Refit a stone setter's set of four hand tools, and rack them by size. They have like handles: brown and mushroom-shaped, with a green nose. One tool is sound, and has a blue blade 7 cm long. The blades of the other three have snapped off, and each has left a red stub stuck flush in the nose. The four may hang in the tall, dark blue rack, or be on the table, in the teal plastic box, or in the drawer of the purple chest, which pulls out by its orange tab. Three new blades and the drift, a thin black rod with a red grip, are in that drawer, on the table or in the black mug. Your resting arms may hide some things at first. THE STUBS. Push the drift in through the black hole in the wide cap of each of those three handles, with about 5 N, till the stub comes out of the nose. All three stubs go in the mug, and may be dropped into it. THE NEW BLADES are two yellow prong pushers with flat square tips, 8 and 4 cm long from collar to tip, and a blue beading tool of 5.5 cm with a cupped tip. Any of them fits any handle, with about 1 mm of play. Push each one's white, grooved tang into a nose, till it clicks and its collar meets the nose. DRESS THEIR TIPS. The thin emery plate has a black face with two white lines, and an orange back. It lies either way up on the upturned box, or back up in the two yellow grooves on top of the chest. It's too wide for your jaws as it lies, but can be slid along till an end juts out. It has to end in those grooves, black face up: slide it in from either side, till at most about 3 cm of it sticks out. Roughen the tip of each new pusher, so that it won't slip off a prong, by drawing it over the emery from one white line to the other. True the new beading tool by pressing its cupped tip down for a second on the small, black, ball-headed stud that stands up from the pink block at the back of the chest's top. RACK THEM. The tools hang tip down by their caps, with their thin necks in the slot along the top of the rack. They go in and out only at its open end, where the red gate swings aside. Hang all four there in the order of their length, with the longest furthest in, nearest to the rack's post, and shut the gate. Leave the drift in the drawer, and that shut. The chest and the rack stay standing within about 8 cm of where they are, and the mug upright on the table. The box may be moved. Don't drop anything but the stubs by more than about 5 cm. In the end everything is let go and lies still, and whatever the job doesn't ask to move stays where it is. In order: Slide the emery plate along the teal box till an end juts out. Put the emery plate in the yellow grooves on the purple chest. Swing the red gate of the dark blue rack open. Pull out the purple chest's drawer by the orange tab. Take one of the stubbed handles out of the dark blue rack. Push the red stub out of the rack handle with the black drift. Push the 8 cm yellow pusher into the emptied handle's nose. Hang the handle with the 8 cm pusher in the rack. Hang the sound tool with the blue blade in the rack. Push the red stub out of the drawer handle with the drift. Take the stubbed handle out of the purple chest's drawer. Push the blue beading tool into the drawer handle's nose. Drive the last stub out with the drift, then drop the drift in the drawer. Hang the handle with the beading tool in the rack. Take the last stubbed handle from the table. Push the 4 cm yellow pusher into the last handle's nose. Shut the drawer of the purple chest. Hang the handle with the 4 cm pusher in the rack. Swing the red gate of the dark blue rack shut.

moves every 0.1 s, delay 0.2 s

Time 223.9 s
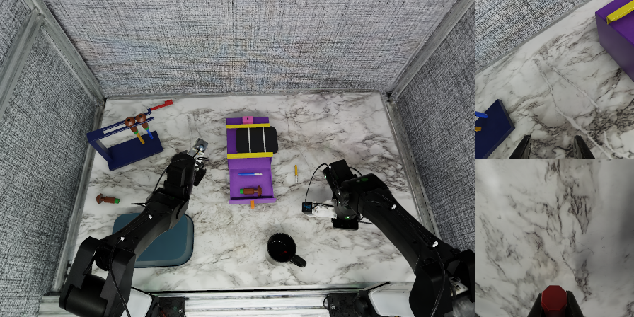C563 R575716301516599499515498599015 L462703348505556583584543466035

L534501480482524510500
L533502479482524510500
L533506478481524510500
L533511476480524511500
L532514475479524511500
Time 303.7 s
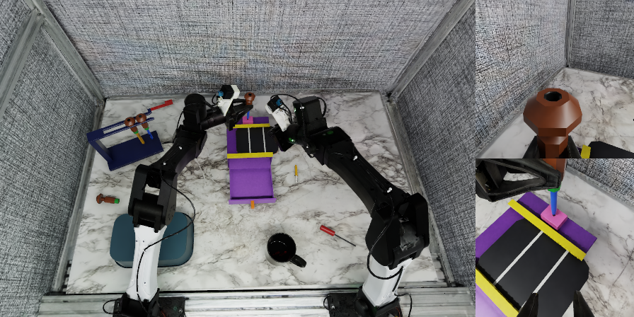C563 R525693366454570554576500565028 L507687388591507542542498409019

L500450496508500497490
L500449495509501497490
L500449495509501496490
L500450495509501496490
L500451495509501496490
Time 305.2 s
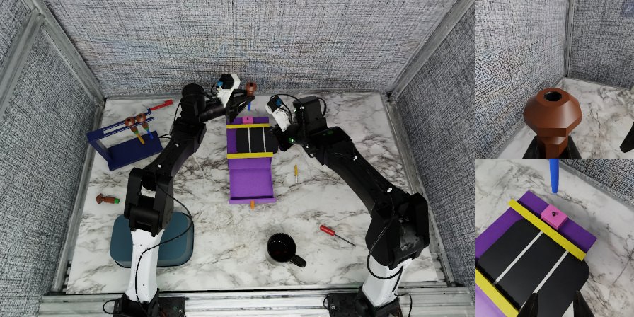C563 R525693366454570554576500565028 L508674387591503541541502409019

L499506502
L499507501
L499507501
L499507501
L500506501
L500506501
L500506501
L500506501
R507504487499499498500 L492506501498494500490
R515508474498497496500 L483507502498488500490
R520511464496495495500 L477505501499484500490
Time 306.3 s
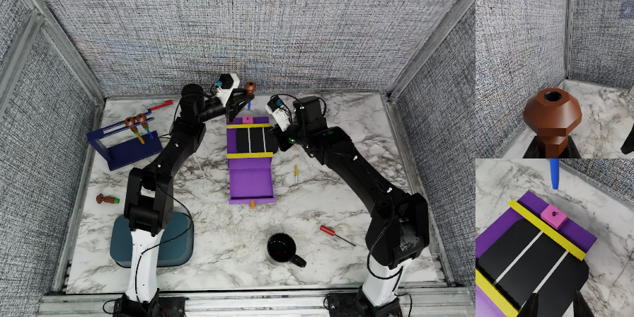C563 R525694366454571554576500565028 L508674387591503541541502409019

R523503462498494495500 L473490502502481499490
R524498462499494496500 L472473503507479498490
R523501460498493496500 L473467502509479498490
R523505459497493495506 L473470502508479498490
R523509458496492495506 L472476503506479498490
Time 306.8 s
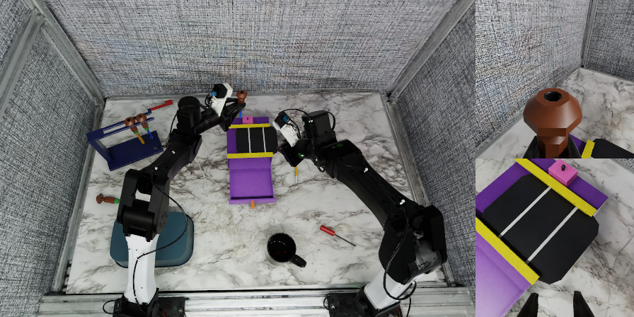C563 R534699352457576548573499568028 L499682386581508558558498419019

R523510458495492495500 L472480503505479498490
R523510457495492495500 L471482503505479498490
R522509456495492495500 L471481502505479498490
R522510455495492495500 L472480501505479497490
R522511455495492495500 L472480501505479497490
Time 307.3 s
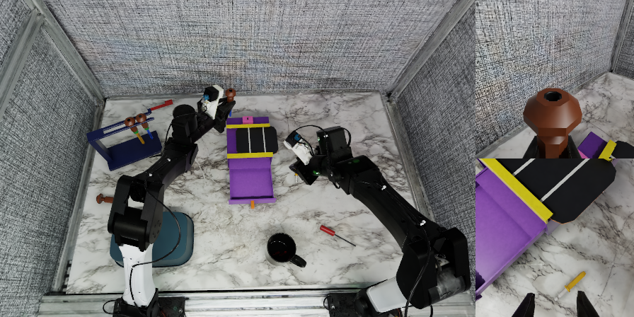C563 R544703338459582541568497573034 L491682386566508575575500434019

R523512455495492495500 L472481500505479497490
R522512455494492495500 L473482499505479497490
R522513454494492495506 L473484499505479497490
R522513454493492495506 L473484499506479497490
R522514453493492495500 L473485498506479498490
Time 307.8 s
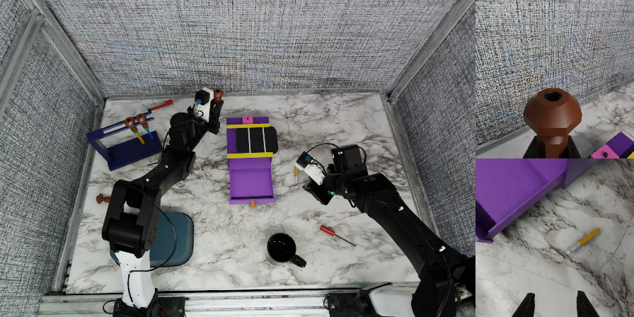C563 R553706324462586535563496578036 L480683387546507589589500454019

R522514453493492494500 L473486497505479498490
R522515451492491494500 L474487497505479497490
R522515451492492494500 L475487496506480497490
R524515451492492494505 L474490496506480497490
R524516450492492494505 L474492496505479497490
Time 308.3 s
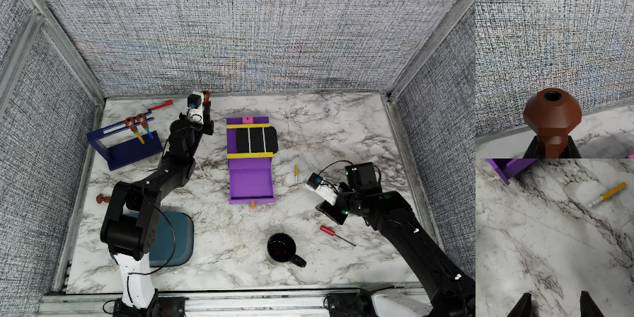C563 R562710309467590528557496582039 L471685387523507597597501477019

R524516450492492494500 L474494496505479497490
R513526461492492495500 L471500496504477497490
R504535471493493496500 L467508495503474498490
R500529481494495498500 L463516495502472498490
R499517490497497498500 L462524496501471498490
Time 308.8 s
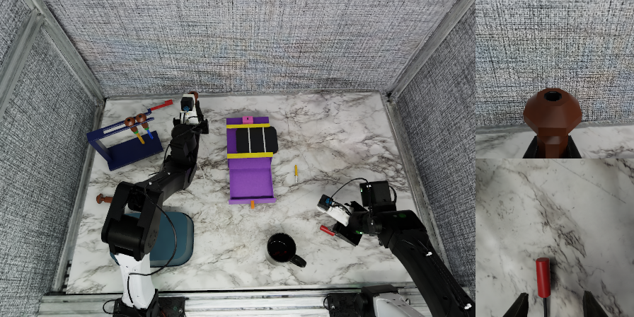C563 R569717296470593521552498585044 L461684387498503600600501502019

R499506496 L460529495500470498490
R499504496 L460527495501470498490
R500505494 L471514495502478498490
R500505492497499499500 L474506495504481498490
R500505492497499499500 L475500495505484497490
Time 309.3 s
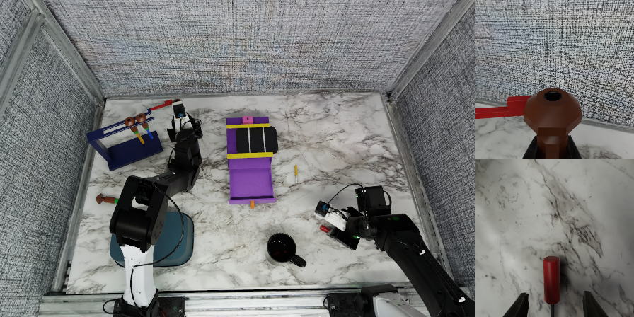C563 R569720295471593520550497586044 L447696386466505594594503534019

R500504494 L476502496505485497490
R501502495 L481505496503488498490
R501501496 L482504496502491498490
R501501497 L484501495502494499490
R500501498 L486500495502496499490
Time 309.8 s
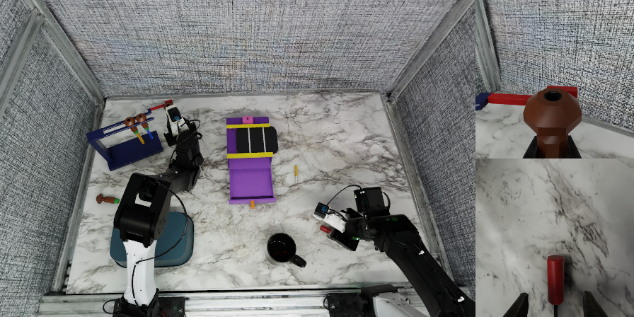C563 R569721294471594518550498587044 L441697384453503588589501546019

L487501494501498499490
L489503493
L489503492
L491499493
L495495494
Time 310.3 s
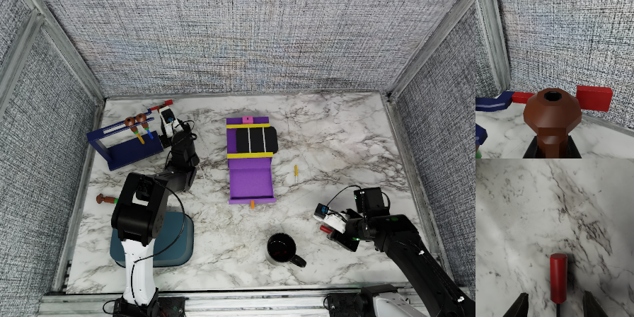C563 R569721293471594517549499587044 L436698383450503587587501550019

L498492496503500499490
L500491497503500499490
L501491497503500499490
L501491497503500499490
L501492497
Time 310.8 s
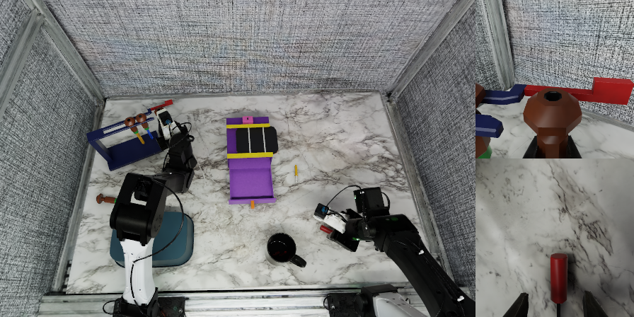C563 R569722293471594517549499587044 L434699382450503586587501550019

L501493497
L501493498
L501493499
L501495499
hold
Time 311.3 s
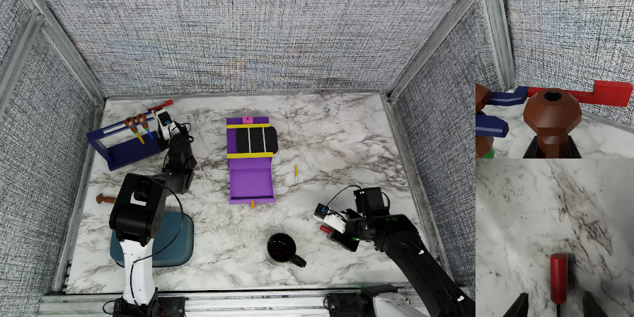C563 R569722293471594517549499587044 L434698382450502587587500550019

hold
L500502500
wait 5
R498507502 L497499499
R496514504 L494496498499501501490
R497514504 L494496498
R497513506 L493496499
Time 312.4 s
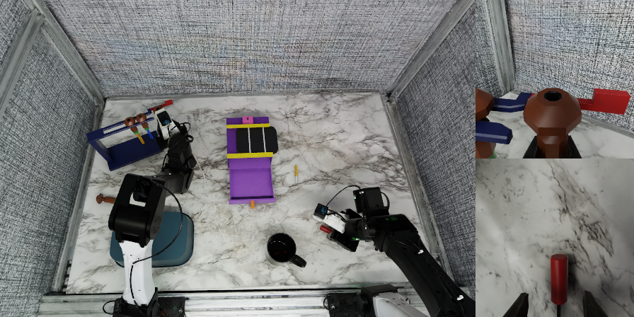C563 R569723293471594516549500587044 L434697381450501587587499550019

R497510509 L493498499
R496511508 L493501499
R497510507 L494502499
R499505506 L493500499
R500502506 L492499498
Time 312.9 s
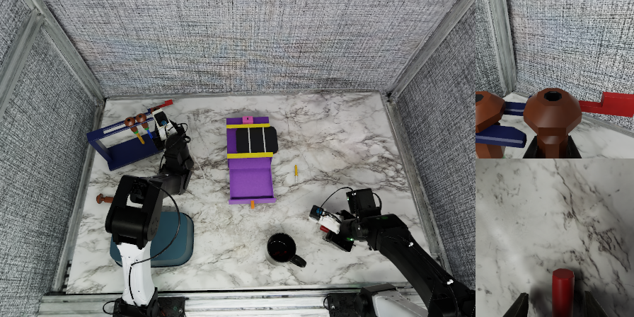C563 R567728294471595515548501588044 L432696380450501587587500550019

R500500504 L493498498
R500501503 L494500499
R500501502 L496502500
L497502500
L497502500
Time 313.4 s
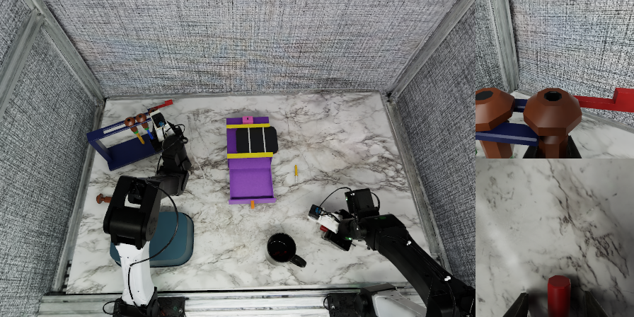C563 R567729295471594517549500587044 L431697380450502587587500550019

L497503500
L497503500
L497503500
L497503501
L499503501
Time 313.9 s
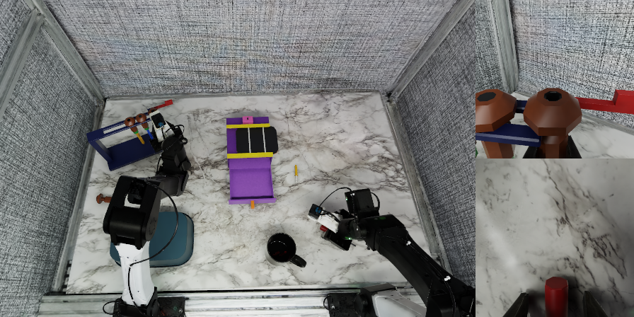C563 R567729295471594517549499587044 L430697379451501587587499549019

L500504501
L500504501
L500504500
L500504500
L500504500
L500504500
R500500500499500500460 L500504500
R500500500499500500460 L500504500
R500499500500500500477 L500503500
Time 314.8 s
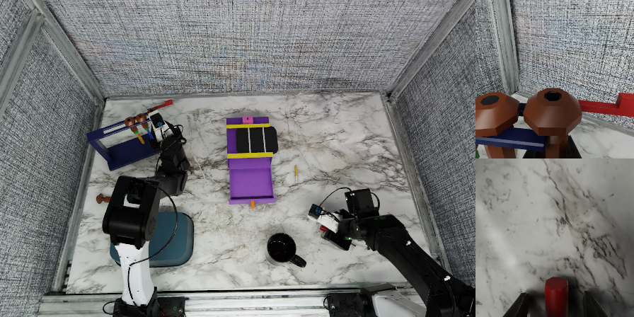C563 R567729295471594517549499587023 L430697380451501587587499549019

R501499500500500500486
R500499500500500500486
R500499500500500500486
L500504501
L500508501
L500507501
L500505501
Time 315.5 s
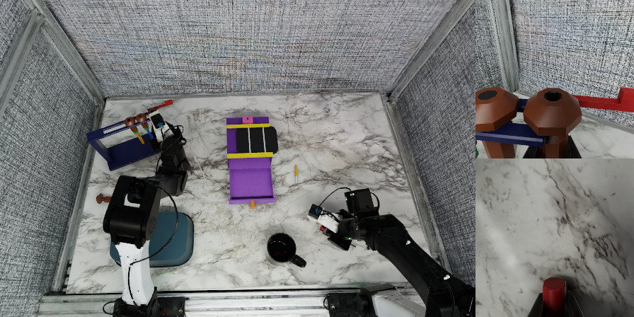C563 R567729295471594517549500587015 L430698380451501587587500549019

L494505498
L489504496
L485505494
L482505493
L483505493497498500490
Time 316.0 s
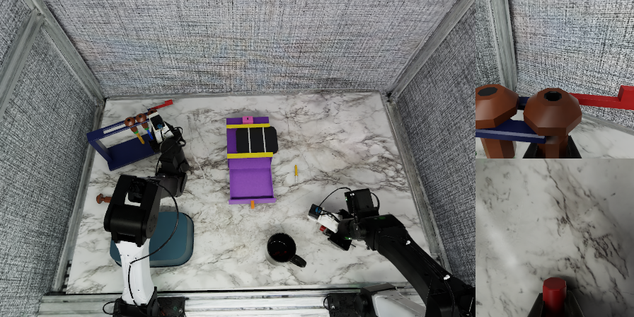C563 R567729295471594517549500587015 L429698379453499588588498547019

L484504493496498500490
L484503493496498500490
L483502492496497500490
L482501492496497500490
L484500493496496500490
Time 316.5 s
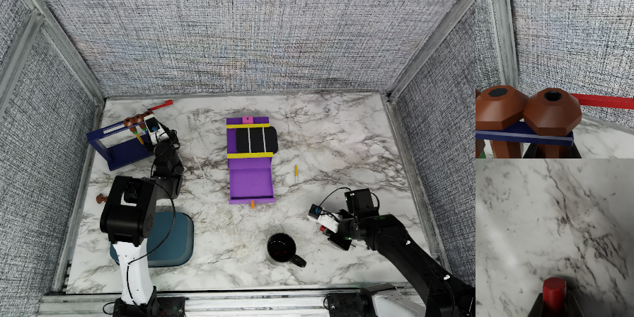C563 R567729295471594517549500587015 L426698378454498589589499546019

L487500494496497499490
L490500495497497499490
L491500496497497499490
L492500496497497499490
L492500496497497499490
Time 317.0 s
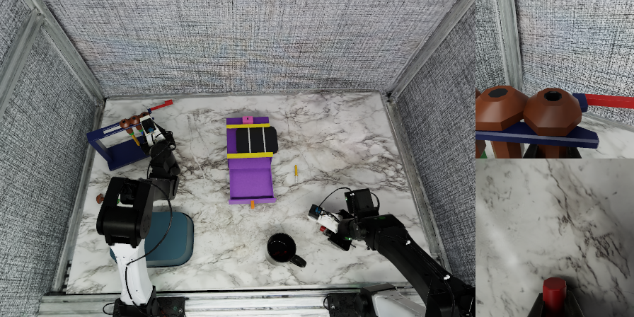C563 R567729295471594516549500587015 L424698377454498589589499546019

L492500496497497499490
L493500497498497499490
L495500498
L497500499
L498500499
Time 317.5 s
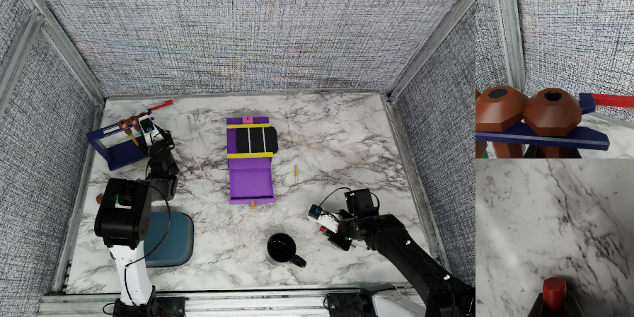C563 R567729295471594516549500587015 L422698377453501588588501547019

L498500499
L498500499
L498500499
hold
hold
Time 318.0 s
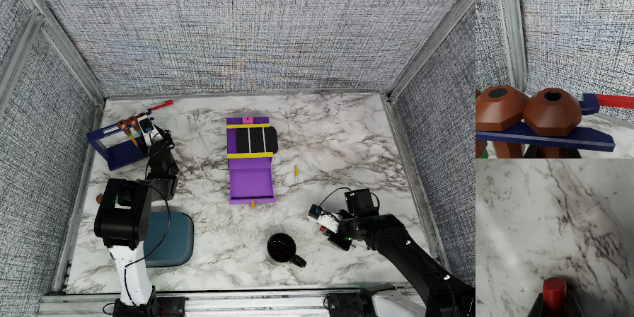C563 R567729295471594516549500587015 L422698376451501587587500549019

hold
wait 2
L501500501500501500514
L501500501500501500512
L501499501500501500511
L503497501
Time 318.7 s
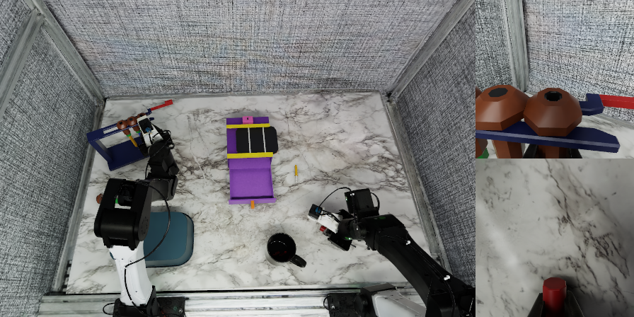C563 R567729295471594516549500587015 L421699376450502587587500550030

L504496501
L504496501
R502489501 L512497489
R503478500 L519497476
R503476499 L520495473
R504474494 L513492472500497495500
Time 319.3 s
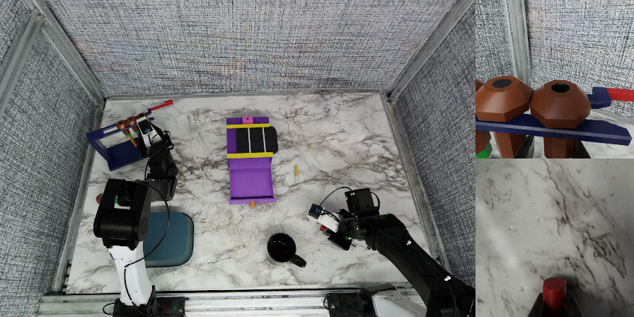C563 R567726296471594518549498587015 L421701373450504587587502550030

R506475489496499500490 L503491472499493489500
R505483488495499500490 L490496471494489485500
R503492489495499500490 L483505473491487482500
R501502488494499500490 L482515475487487481500
R501504490495499500490 L482524473484487480500
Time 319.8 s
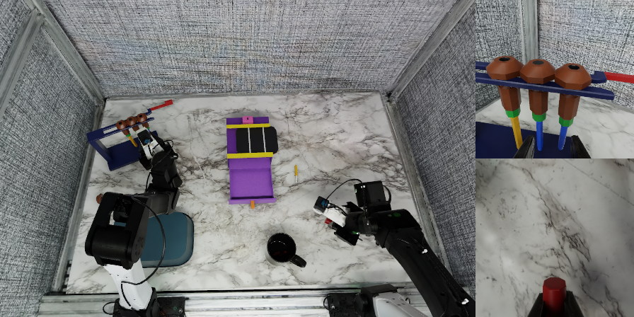C563 R568715297471593521550496587015 L423696362446512583583492555030

R500503493497499500490 L481527472482487480505
R500503495 L480525472482487480505
R500502496 L481520473483486480505
R500502497 L483517474484487479500
R500502498 L485517473484488479500
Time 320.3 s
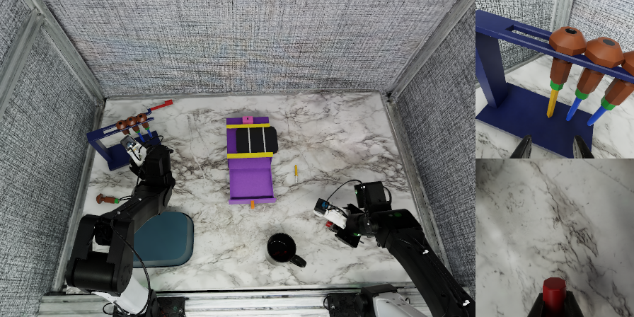C563 R568716295472594518549498587015 L416702353440539570570484569036

R500502499 L485518471483488478500
R500502499 L486518470483488478500
R499502499 L488516470483489478500
R499502499 L489515469484489478505
R499501499 L489514468484489479505
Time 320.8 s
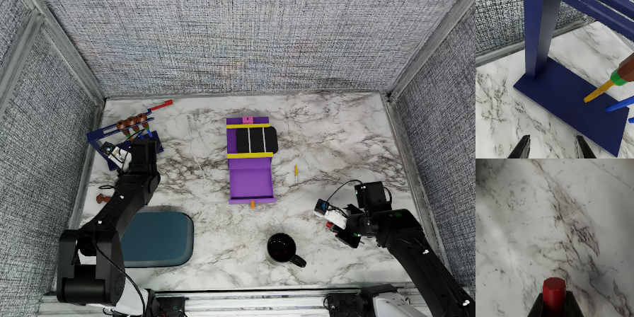C563 R568716295472594518549498587015 L409706344444565551553480583037

R499502499 L490513469484489479500
R499501499 L491511469484489479500
L491511470484489478500
L492515469483490478500
L492518468482490477500
